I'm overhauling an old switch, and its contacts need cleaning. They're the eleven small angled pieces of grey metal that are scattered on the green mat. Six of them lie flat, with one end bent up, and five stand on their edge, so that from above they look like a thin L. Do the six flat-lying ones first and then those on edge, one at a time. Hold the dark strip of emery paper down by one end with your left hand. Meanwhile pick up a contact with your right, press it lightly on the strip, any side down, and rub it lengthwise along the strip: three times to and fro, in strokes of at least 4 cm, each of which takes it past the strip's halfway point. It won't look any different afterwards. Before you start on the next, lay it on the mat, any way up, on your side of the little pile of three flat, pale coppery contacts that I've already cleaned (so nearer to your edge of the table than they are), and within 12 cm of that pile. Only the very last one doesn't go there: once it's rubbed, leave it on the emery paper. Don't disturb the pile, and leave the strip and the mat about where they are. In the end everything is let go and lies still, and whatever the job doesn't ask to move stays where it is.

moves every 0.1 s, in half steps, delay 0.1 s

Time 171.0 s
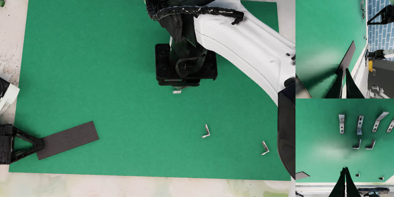C570 R532704329504600493600496501001 L464710299584553512554418483006

R596478562514498508500 L500508489493500501500
R575490555514496508500 L500508489493500501500
R543500542514494508500 L500508489493500501500
R520512534513494510500 L500510489494500503500
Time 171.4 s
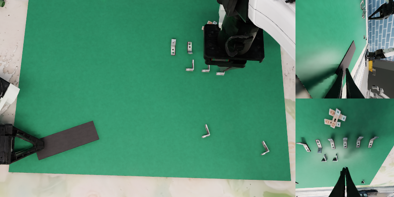C570 R552704338505600494600495495001 L464710299584552512554418483006

R500520523510494510500 L500508489493500501500
R490522518507494510500 L500508489493500501500
R486518517507496510500 L500508489493500501500
R485512516510496510500 L500510489493500501500
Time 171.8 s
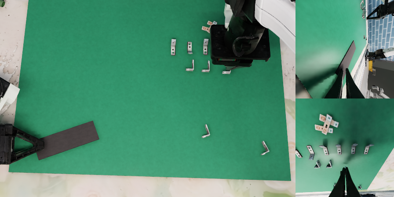C570 R554708339505600495600495498001 L464710299584553512554418483006

R486506514510498510500 L500508489493500501500
R486504514510498510500 L500508489493500501500
R485500516510498510500 L499508490494500503500
R486500514509498511500 L500508489493500501500
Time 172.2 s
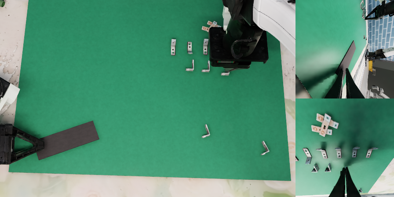C570 R554710340505600496600495498001 L464710299584552512554418483006

R486498511507498510500 L499508490493500501500
R486496511507498510500 L499508490493500501500
R486496511507500510500 L500508489494500503500
R486494511507500510500 L500508489494500503500
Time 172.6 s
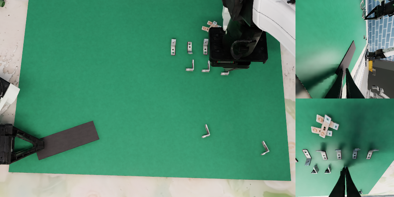C570 R554711340505600496600495498001 L464710299584552512554418483006

R487494510506500508500 L500508489493500501500
R490492507504500507500 L499508490493500501500
R490492504503500506500 L499508490493500501500
R494492503 L500508489494500503500
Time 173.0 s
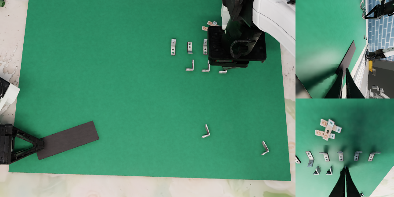C570 R553711341503600498600497498001 L464710299584552512554418483006

R497492500 L500508489494500503500
R499492501 L500508489493500501500
R499492501 L499508490493500501500
R501492501 L499508490493500501500
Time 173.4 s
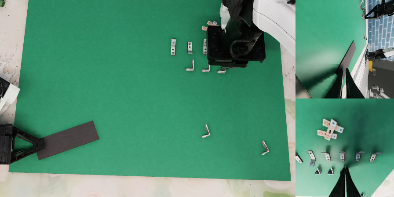C570 R553711341501600498600499498001 L464710299584552512554418483006

R501492501 L500508489493500501500
R501492501 L500508489493500501500
R501494501 L500508489493500501500
R500496500 L500508489493500501500
L499508490494500503500
L499508490494500503500
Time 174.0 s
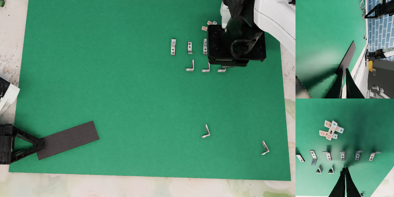C570 R553710341501600499600499498001 L464710299584552512554418482006

L499508490493500501500
R501500499500500500514 L500508489493500501500
R500498500500500500514 L500508489493500501500
R501482499500500500510 L499508490493500501500
R501468499 L499508490494500503500
R497452489500496500500 L500508489493500501500
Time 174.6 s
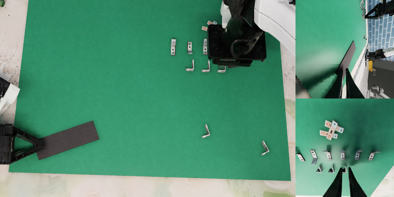C570 R553710341501600499600499498014 L465710299584552512554418482006

R493440482500494500500 L499508490493500501500
R480446452501484501500 L499510490494500503500
R471456424500478500500 L500508489493500501500
R459490391499468499510 L500508489493500501500
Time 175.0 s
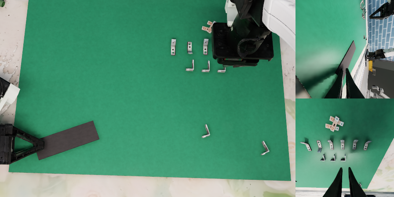C570 R553702337501600501600499501014 L465710299584552512554418482006

R456520374496464499510 L497510489493500501500
R460532381496466499505 L497508489493500501500
R460528401500468500500 L500508489493500501500
R464516437504476501500 L500510489493500504500
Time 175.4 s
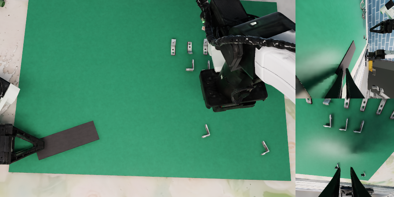C570 R547702315502600497598498518023 L465710299584552512554418482006

R470512459506482503500 L499508490494500503500
R482510485503492503500 L497508489493500501500
R487510496 L499508490494500503500
R489508503 L500510489493500504500
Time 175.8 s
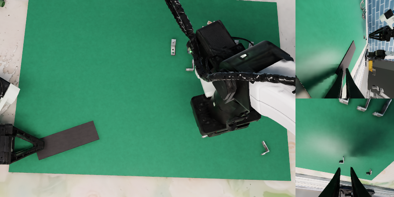C570 R544703308502600499596499527023 L465710299584552512554418482006

R490508501 L497510489492500503500
R492508500 L497508489493500501500
R492508500 L499508490493500501500
R493508499 L499508490492500503500
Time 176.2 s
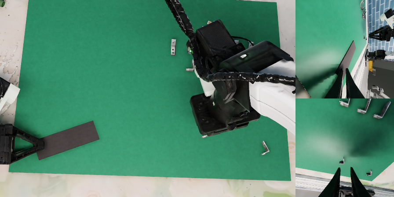C570 R544703308501600500596499527023 L465710299584552512554418482006

R494508497 L499508490494500503500
R496508499 L499508490494500503500
R499508499 L497508489493500501500
R501506499 L499508490493500501500
